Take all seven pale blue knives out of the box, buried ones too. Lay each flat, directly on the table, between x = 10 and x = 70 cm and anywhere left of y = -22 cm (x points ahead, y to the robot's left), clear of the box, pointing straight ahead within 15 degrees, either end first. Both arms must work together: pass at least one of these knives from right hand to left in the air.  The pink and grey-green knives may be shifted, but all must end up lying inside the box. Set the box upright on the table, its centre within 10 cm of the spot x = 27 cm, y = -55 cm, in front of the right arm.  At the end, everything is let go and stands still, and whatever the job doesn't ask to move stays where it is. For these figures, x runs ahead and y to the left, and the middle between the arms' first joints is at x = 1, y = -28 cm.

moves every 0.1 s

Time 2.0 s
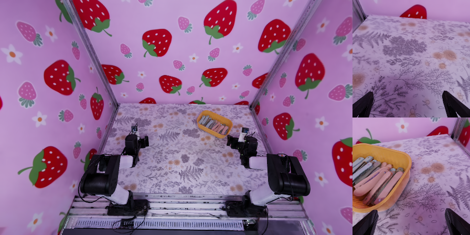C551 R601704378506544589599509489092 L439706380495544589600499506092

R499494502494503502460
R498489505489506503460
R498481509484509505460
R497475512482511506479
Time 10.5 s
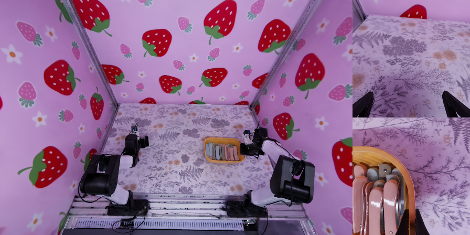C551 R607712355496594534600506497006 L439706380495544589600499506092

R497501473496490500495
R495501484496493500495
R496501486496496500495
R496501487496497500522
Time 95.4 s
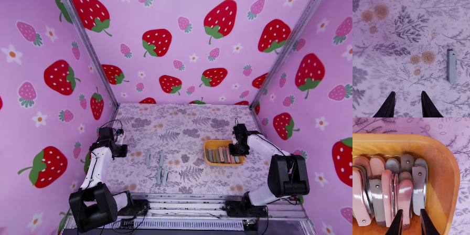C551 R595710351514598515599486496023 L424696345503592540600498497034

R506492502503496502500
R506492503503497502500
R505492503503497502500
R501492503503497502500
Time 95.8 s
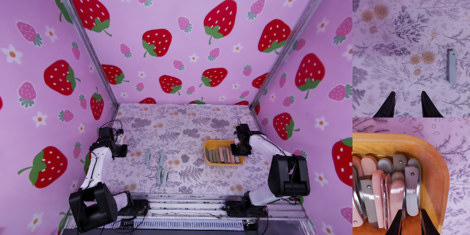C551 R597710351514598514599486497023 L424696345503592540600498497034

R498492502503497502500
R497492503504498502500
R497492503504498502500
R497492502504498502500
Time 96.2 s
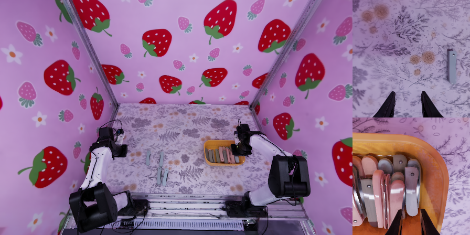C551 R597709351514598516599486498023 L424696345503592540600498497034

R498493502503498501500
R499496501
hold
hold
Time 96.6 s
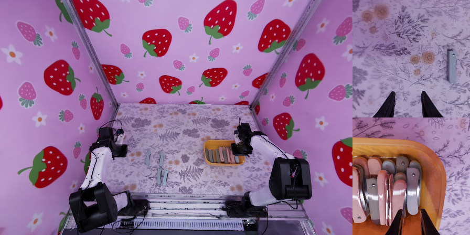C551 R597708351513598518599487499023 L424696345503592540600498497034

hold
R504509498500501502500
R507516496500501503500
R508518495500501504500
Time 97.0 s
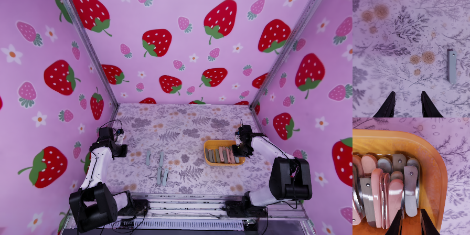C551 R599711350511598517599489498023 L424696345503592540600498497034

R504516499
R500514504
R498513505
R499511503
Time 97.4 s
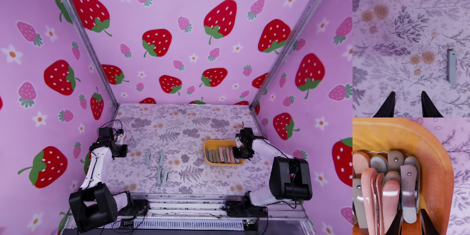C551 R599714349509598519600491498023 L424696345503592540600498497034

R498509502
R498509501
R498511501
R498514500
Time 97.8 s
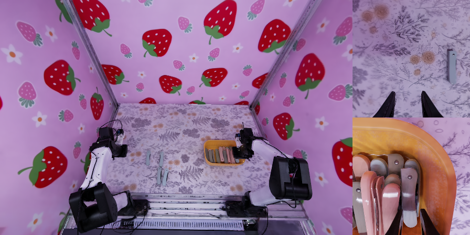C551 R599715350509597520600491498023 L424696345503592540600498497034

R498515499
R499514499
R499511500
R499509499
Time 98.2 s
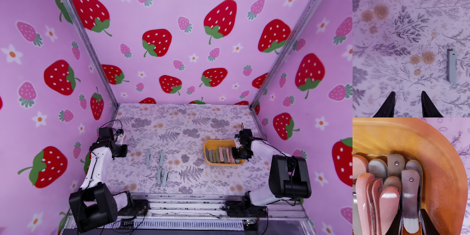C551 R599717350509597520600491498022 L424696345503592540600498497034

R499509498497500500500
R499508497497500499500
R499508497497500499500
R500508497497500499500
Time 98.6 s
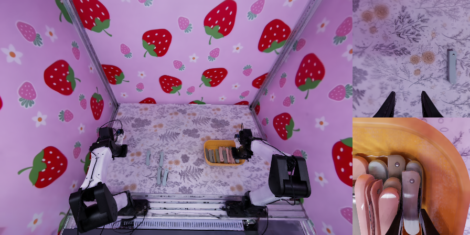C551 R599718351509598520600492498022 L424696345503592540600498497034

R500507497497500500500
R500505497
R501504496
R501504496
R500504496
R500504497
R500504496
R501504496
R500504496
R500504496
R500504496
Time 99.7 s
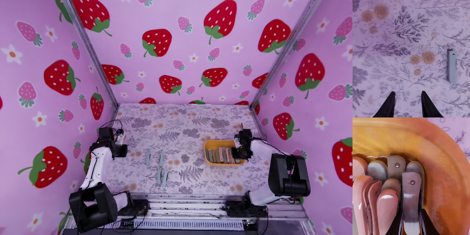C551 R599718351509598520600492498022 L424696345503592540600498497034

R501504496498500500478
R501504497498500500478
R500504497498500500480
R500504497498500500480
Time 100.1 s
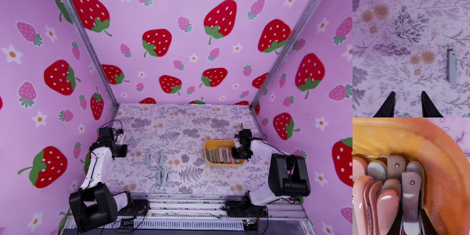C551 R599718351509598520600492498020 L424696345503592540600498497034

R500504497498500500480
R500504496
R500504496
R500496496
R499488496
R497474497
R495461498
R493451503
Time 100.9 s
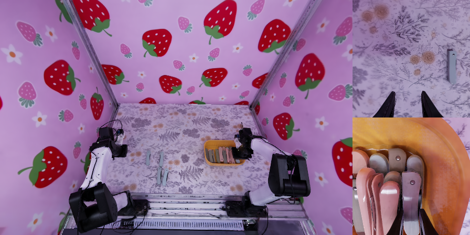C551 R598715349508598516600492498020 L424696345503592540600498497034

R492447505503500499490
R494460502
R497474498
R499484497
